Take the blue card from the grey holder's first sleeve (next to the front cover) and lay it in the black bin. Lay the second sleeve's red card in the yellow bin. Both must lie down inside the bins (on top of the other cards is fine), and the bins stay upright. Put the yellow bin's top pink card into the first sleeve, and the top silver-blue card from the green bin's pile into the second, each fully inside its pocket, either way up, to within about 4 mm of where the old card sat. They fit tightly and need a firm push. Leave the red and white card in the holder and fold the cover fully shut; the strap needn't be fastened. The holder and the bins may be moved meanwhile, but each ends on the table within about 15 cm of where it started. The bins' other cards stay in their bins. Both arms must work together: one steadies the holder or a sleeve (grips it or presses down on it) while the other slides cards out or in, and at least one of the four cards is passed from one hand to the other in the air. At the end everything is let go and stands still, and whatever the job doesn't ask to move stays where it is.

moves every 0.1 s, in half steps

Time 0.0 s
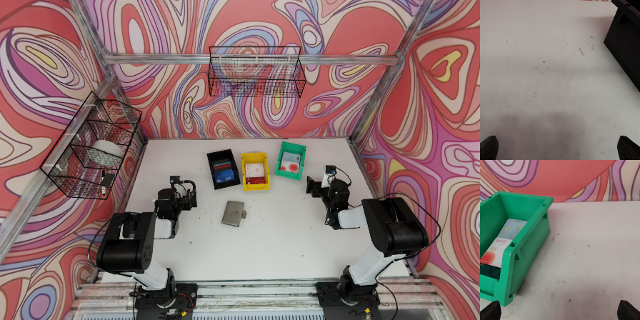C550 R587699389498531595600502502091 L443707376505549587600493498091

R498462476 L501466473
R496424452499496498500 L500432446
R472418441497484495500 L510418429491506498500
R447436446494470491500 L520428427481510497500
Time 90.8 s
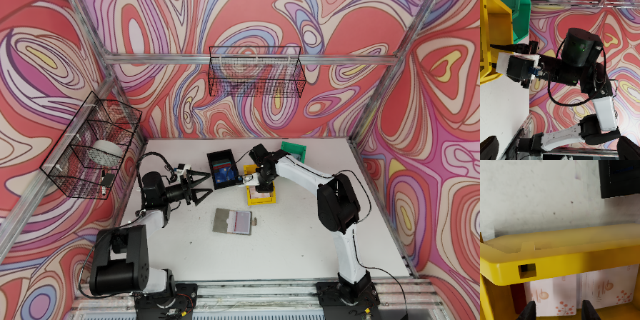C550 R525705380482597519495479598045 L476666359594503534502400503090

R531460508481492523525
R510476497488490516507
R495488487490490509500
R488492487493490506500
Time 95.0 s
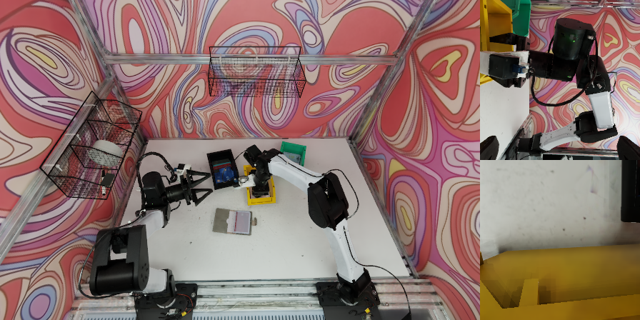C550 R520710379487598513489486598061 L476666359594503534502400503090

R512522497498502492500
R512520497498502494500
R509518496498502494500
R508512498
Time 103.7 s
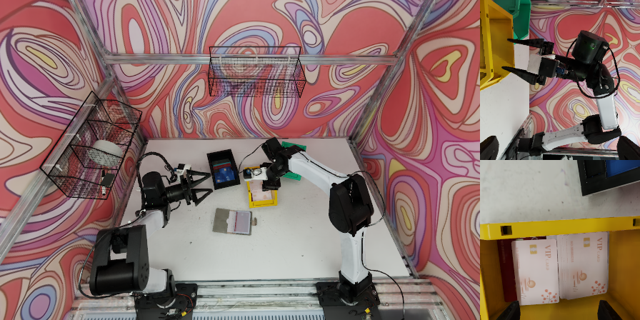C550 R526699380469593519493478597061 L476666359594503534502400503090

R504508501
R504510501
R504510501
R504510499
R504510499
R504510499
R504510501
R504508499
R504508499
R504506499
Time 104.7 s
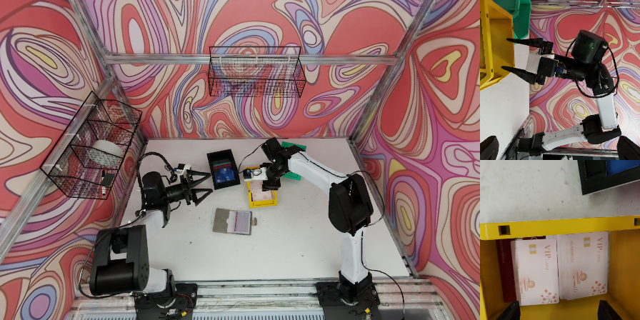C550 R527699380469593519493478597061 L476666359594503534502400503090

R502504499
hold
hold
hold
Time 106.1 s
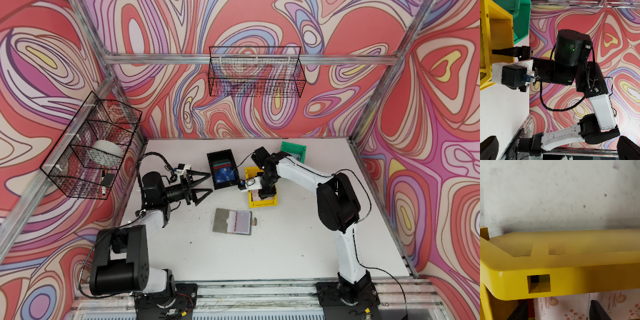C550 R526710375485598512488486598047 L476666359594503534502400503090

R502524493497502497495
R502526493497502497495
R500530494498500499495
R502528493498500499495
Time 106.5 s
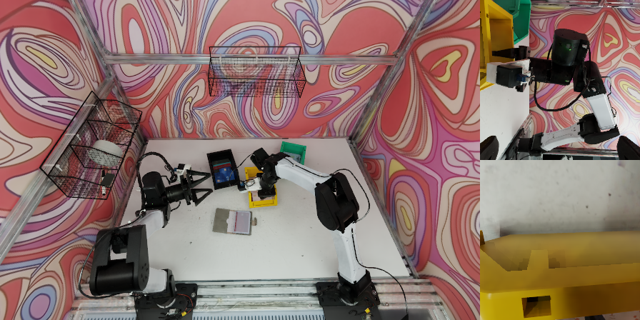C550 R526712375486598512488487598040 L476666359594503534502400503090

R502530491498500499495
R502530493498500499495
R502528493499500498495
R502524493499500498495
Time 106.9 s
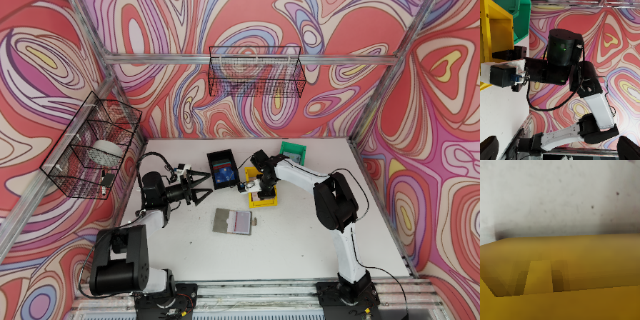C550 R526714375486598511488487598033 L476666359594503534502400503090

R502520493498500499495
R500516494498500499495
R500514494498500499495
R500512494498500499495
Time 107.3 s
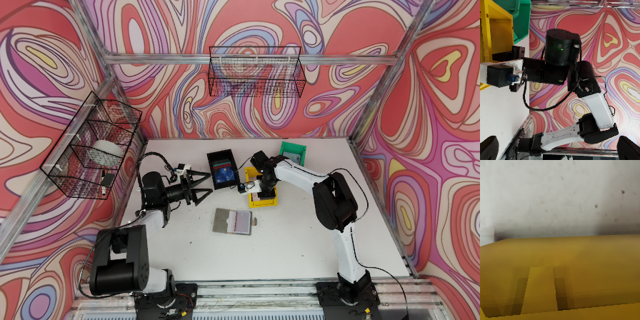C550 R526715375486598511488487598027 L476666359594503534502400503090

R500510494500500500495
R500508494500500500495
R500508494500500500495
R501504496500500500495
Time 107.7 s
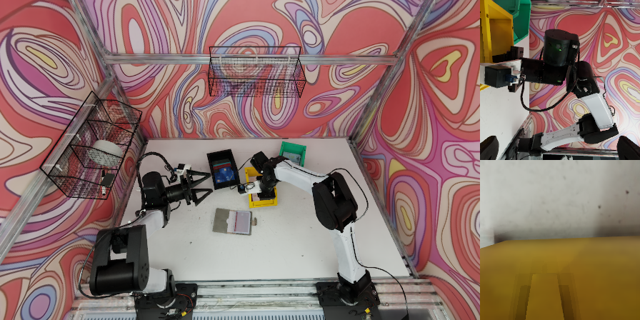C550 R526716375486598511488487598019 L476666359594503534502400503090

R501502496500500500495
R501502496500502500495
R501502498500502500495
R501502498500502500495
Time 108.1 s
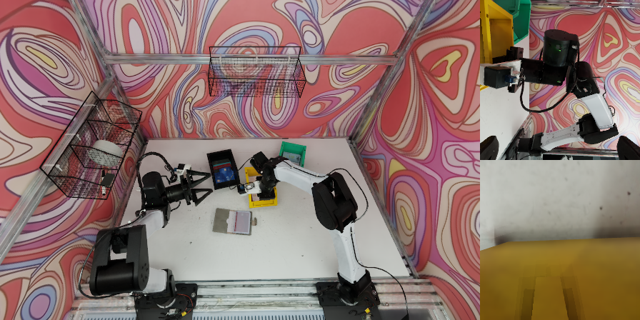C550 R526716374486598511488487598012 L476666359594503534502400503090

R501502498500500500495
R502502499500500500495
R502502499500500500495
R502502499500500500495
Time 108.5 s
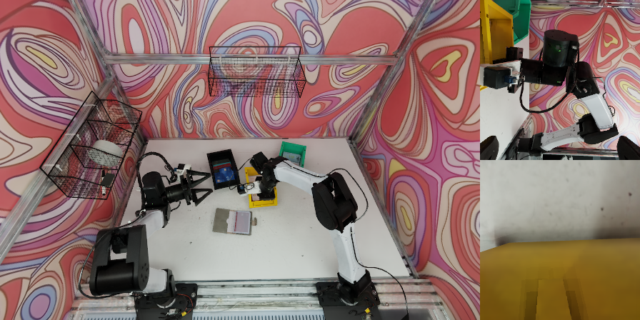C550 R526716374486598511488487598001 L476666359594503534502400503090

hold
hold
hold
R502500493
R505500486
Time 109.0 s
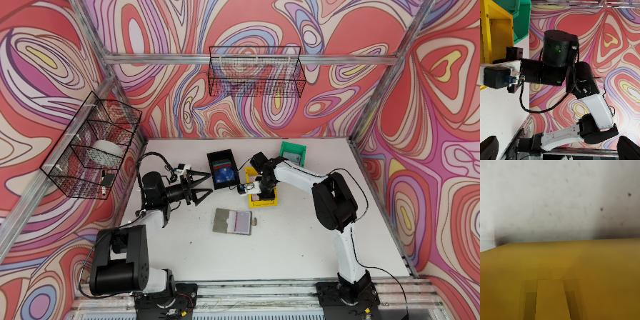C550 R526716374486598511488487598000 L476666359594503534502400503090

R504500484
R505502478
R506502474
R506504469495500497500
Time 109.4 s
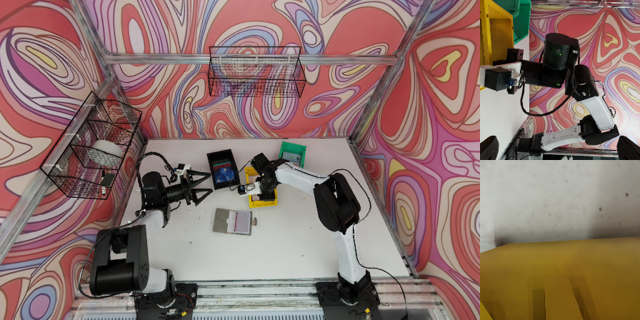C550 R526716374484598514489484598000 L476666359594503534502400503090

R507502471493500496500
R506504474493500496500
R506504476491500496500
R506502476491500496500
R506502476491500496500
R506502476491500496500
R506502476491500496500
R506502476491500496500
R507502471491500496500
R506502467491500496500
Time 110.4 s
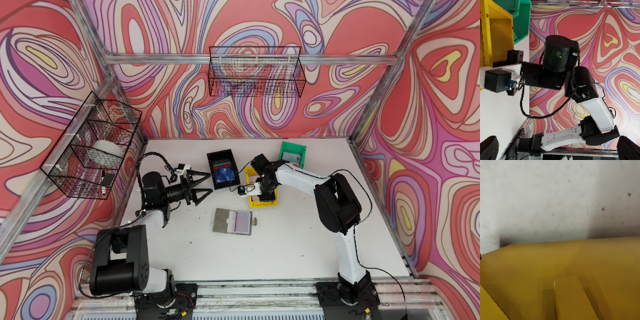C550 R526716373485598515489483598000 L476666359594503534502400503090

R507502463491498496500
R508502461491498496500
R507502465491498496500
R506502469491500496500
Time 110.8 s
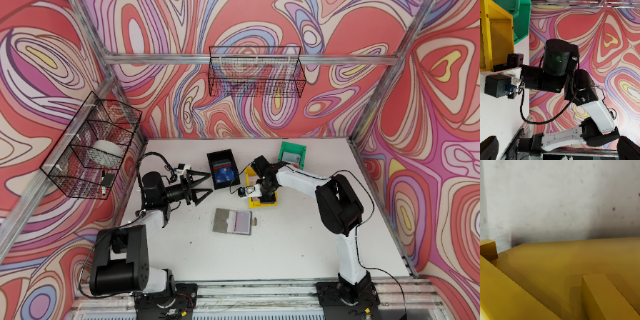C550 R526716372485598515489483598000 L476666359594503534502400503090

R506502474491500496500
R506502476491500496500
R506502476491500496500
R506502476491498496500
R504500476491498496500
R505500480493498498500
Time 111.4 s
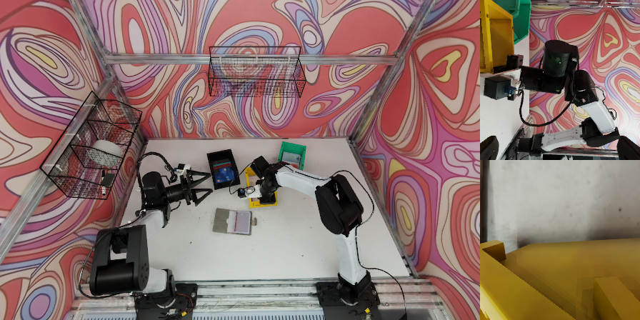C550 R526716370486598514489484598000 L476666359594503534502400503090

R504500484493500498500
R504500491
R502500493
R503500495
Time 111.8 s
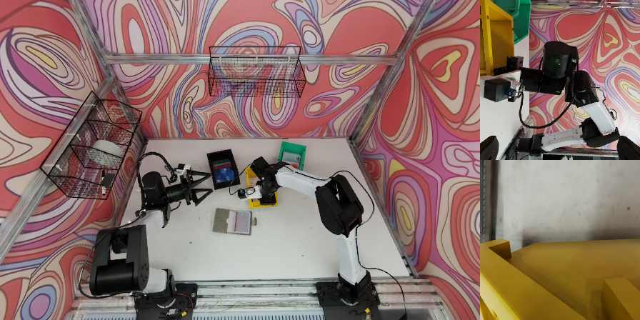C550 R526716369486598513488486598000 L476666359594503534502400503090

R501500496
hold
hold
hold
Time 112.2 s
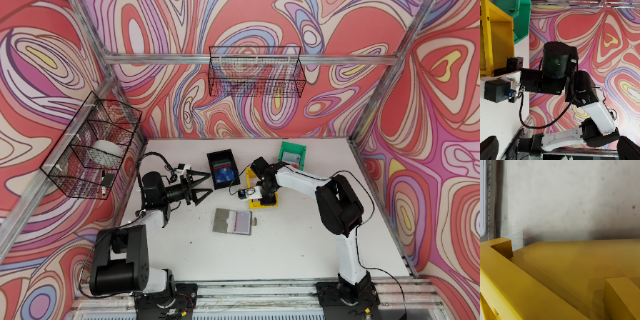C550 R527716369487598512488487598000 L476666359594503534502400503090

hold
R498498507
R497498513
R498498515
R494500526
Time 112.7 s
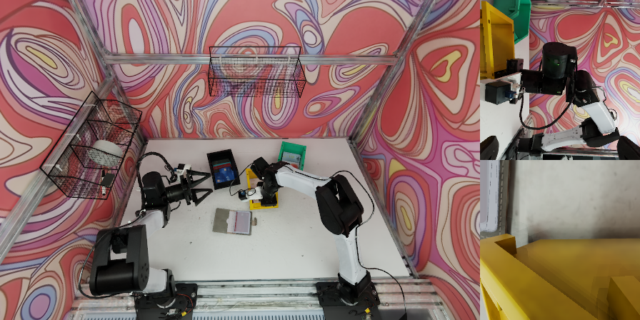C550 R527716367488599509488490599000 L476666359594503534502400503090

R489498538507500504500
R488498540507500504500
R485498537510498506500
R485498537510498506500
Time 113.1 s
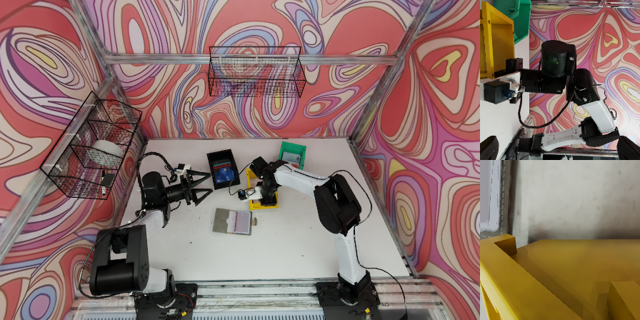C550 R527716367489599507488492599000 L476666359594503534502400503090

R487496537510500506500
R487496537510500506500
R487496537508500508500
R488494532508498506500
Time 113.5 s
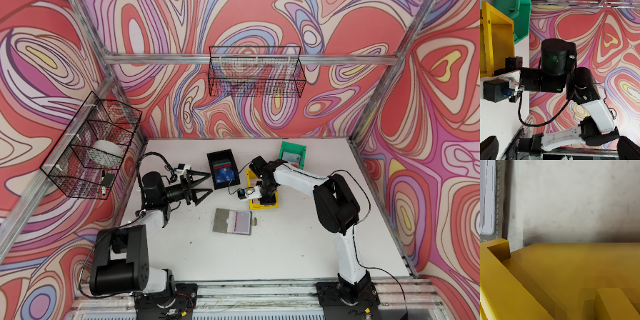C550 R527716368489599507488492599000 L476666359594503534502400504090

R491494529508500506500
R493492522505500505500
R495494514
R498494507
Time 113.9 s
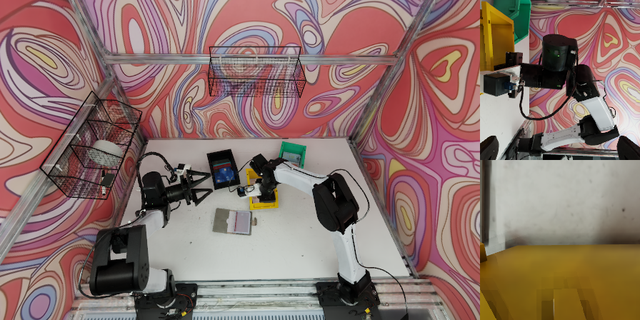C550 R526716371487599508488490599000 L476666359594503534502400503090

R497494505
R499494502
R499494502
R499496502
R501496502
R500496500
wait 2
R500498506498500499500
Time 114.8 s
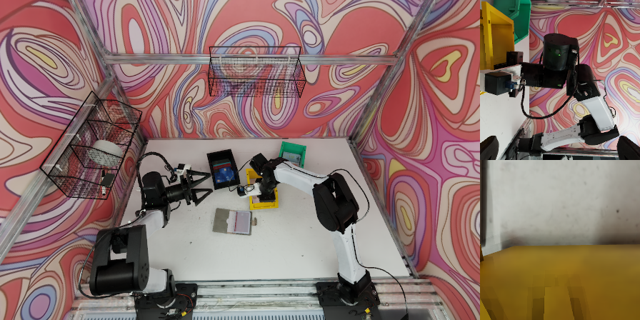C550 R526716371486599509488489599000 L476666359594503534502400504090

R498496515493500498500
R497498521493500498500
R505506517491500496500
R509512510490500494500
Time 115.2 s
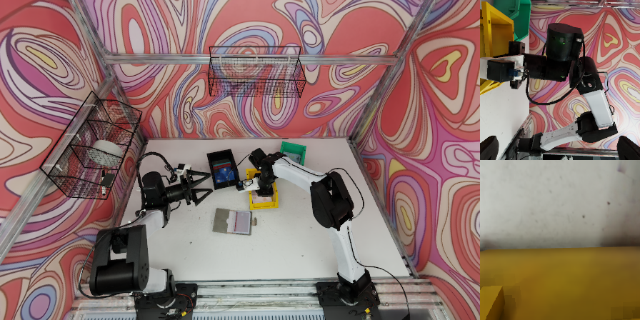C550 R524714377485598509489489599000 L476666359594503534502400504090

R506510509491498496500
R504508514493498496500
R504506515495498497500
R503508520495500497500
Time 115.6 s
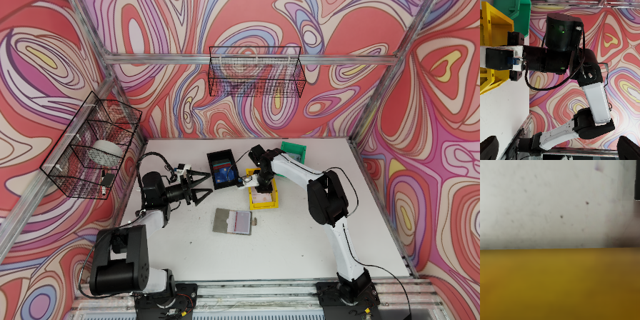C550 R523714381485599508488490599000 L476666359594503534502400504090

R503510520495500495500
R500510525495500495500
R499510529495500495500
R501510527495500495500
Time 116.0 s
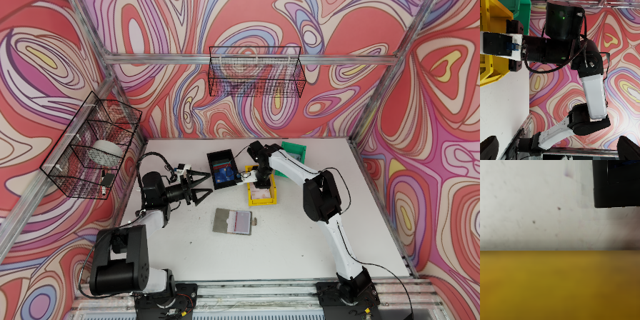C550 R522714387485599508488491599000 L476666359594503534502400504090

R502510522495500495500
R506512515495500495500
R507512504495500495500
R509514502495500495500
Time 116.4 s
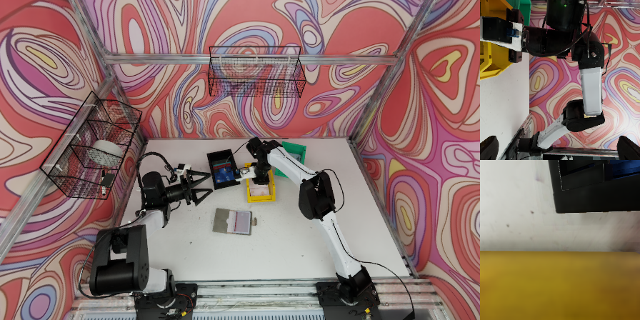C550 R521714390485599508488491599000 L476666359594503534502400504090

R507516504495500495500
R504516509495500495500
R505516511495500495500
R507518502494500493500
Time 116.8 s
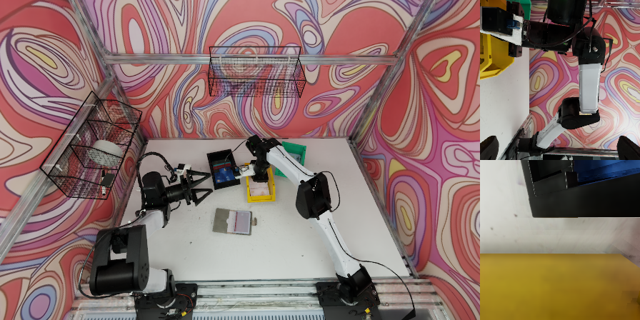C550 R520713394484598509488489599000 L476666359594503534502400504090

R511518493492500494500
R512520489492500494500
R512520489494500493500
R512520489494500493500
R512520489494500493500
R512520489494500493500
R512518489494500493500
R512518489494500493500
R512518489494500493500
R510506491498502494500
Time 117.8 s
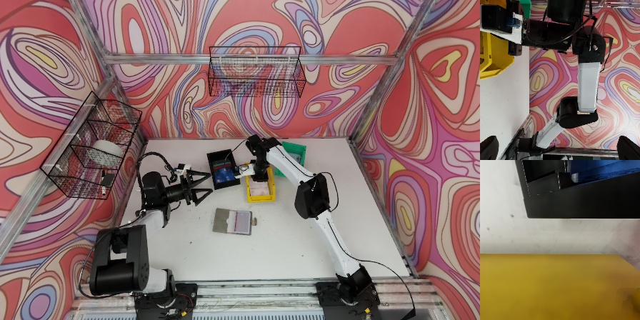C550 R520713394484598509488490599000 L476666359594503534502400504090

R508496492503504495500
R508482492510506497500
R508468490514506498500
R513448478516504506519
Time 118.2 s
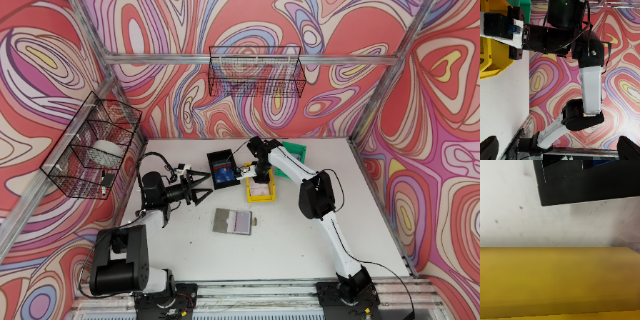C550 R522714391485598509489489599003 L476666359594503534502400504090

R512426474519502516519
R511408470515500525540
R500392475514500531540
R489402497514500531530
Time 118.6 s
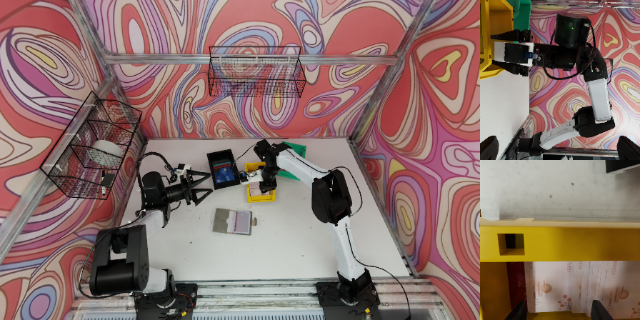C550 R527708382482598507490491599055 L476666359594503534502400504090

R485424506514500523510
R479446514513498517500
R480460509510498514500
R482460509511498512500
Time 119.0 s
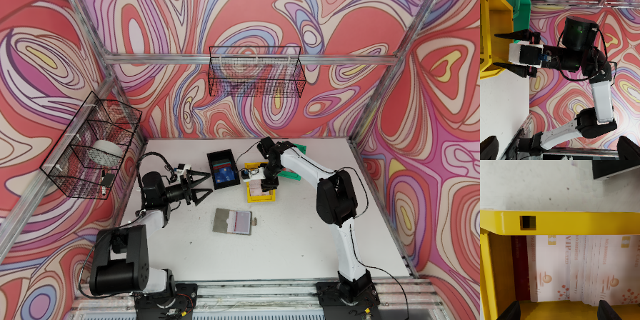C550 R527705383478597509491489599060 L476666359594503534502400504090

R482460509511498512500
R486460508511498510500
R487464507508498508500
R491476504505498505500
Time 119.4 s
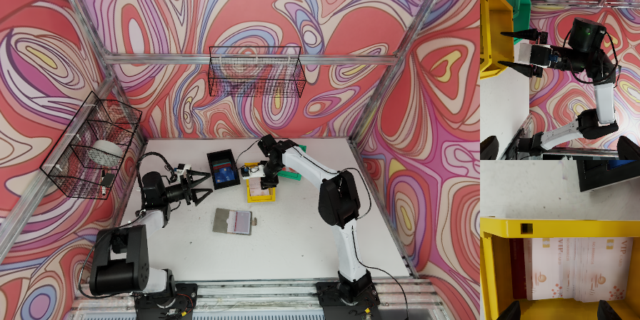C550 R526701383474596512491485599060 L476666359594503534502400504090

R494492502
R497498503
R497498503
R499498504
R499498504
hold
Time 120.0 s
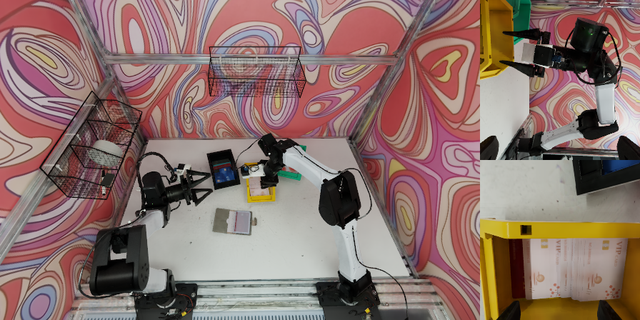C550 R525700384473595513491484598060 L476666359594503534502400504090

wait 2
R502504499
R501506498
R501506498
R501506498
R501506498
R502506499
R502506499
R502506499
R493530498492502494495
R485556498485506489495
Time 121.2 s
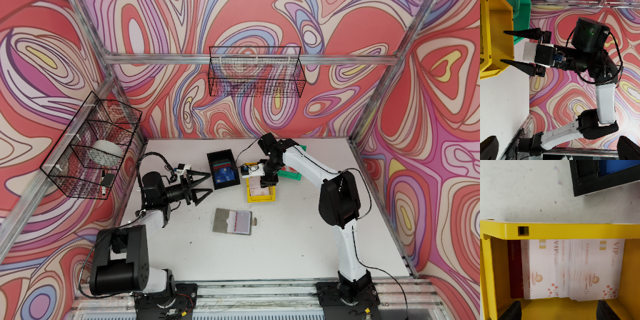C550 R525700385473595513491484598057 L476666359594503534502400504091

R481574499482506488495
R483586492479506485495
R494562485484506488495
R497546490489504490495
